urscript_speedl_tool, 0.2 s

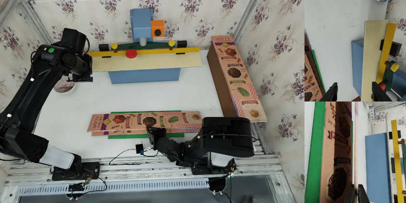R -17 767 314, -58 32 75, 0 -92 39, 4. L -265 564 483, -1 86 51, -4 -51 86, 49. Camera 840, 0 86 52, 100 0 0

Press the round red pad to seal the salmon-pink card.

speedl(in_tool([-0.002, 0.002, 0.002, -0.01, -0.01, 0.02]), a=5) # right
rq_move(255) # right
speedl(in_tool([0.000, 0.000, 0.001, 0.00, 0.00, 0.00]), a=5) # left
rq_move(115) # left
